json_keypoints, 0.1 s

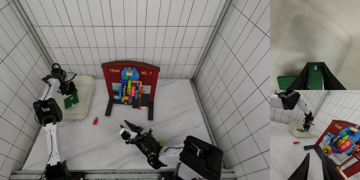R 227 -7 183, 73 68 6, 55 -64 53, 28. L 569 399 44, 36 -17 -92, 37 -87 31, 32. Camera -120 -62 880, 64 0 -76, 0 -100 0
{"right": {"points": [138.9, -88.7, 176.4, 213.4, 8.3, 170.5, 239.9, -22.5, 196.2]}, "left": {"points": [526.3, 420.2, 154.2, 578.6, 376.7, 52.0, 559.3, 421.9, 36.0]}}

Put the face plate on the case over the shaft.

{"right": {"points": [139.0, -88.8, 176.4, 213.2, 8.5, 170.3, 240.2, -22.7, 196.3]}, "left": {"points": [526.5, 420.6, 167.0, 573.5, 390.8, 60.3, 566.0, 408.3, 54.0]}}
